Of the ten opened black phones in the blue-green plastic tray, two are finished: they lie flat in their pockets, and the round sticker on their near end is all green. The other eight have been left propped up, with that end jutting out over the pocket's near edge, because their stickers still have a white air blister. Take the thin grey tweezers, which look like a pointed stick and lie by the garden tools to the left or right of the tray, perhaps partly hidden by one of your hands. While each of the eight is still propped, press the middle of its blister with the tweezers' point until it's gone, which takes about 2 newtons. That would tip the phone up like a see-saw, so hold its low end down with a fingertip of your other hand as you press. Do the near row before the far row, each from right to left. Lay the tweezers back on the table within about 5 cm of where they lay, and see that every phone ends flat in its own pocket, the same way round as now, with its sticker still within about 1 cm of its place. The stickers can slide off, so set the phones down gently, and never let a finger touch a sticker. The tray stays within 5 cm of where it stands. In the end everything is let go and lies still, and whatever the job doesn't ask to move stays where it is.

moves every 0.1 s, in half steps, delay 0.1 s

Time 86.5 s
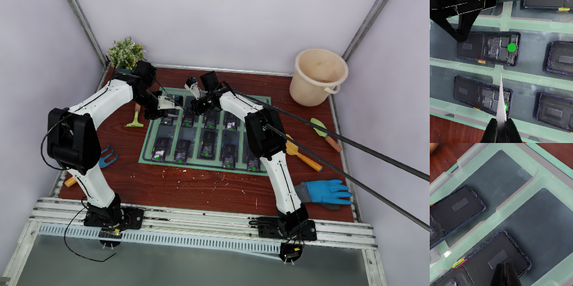C562 R475707412445576534570520569000 L450689389533592520503520402008

R419422542555500488500 L447484520522518496493
R412450527547494490500 L461494519520518498493
R415474517540490493500 L471500518518516499493
R431486511530490498500 L487508515514512499493
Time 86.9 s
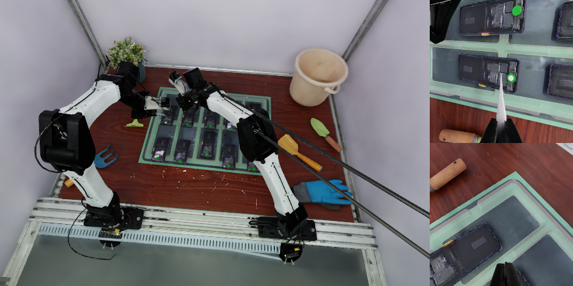C562 R461699415447571547567500574000 L439691390533592523498525403008

R441484511526488504500 L499518512508508499493
R463486509521490506500 L507520508504506498493
R475490510515492509500 L506522506502504498493
R487490509511496507500 L506520504500504498493
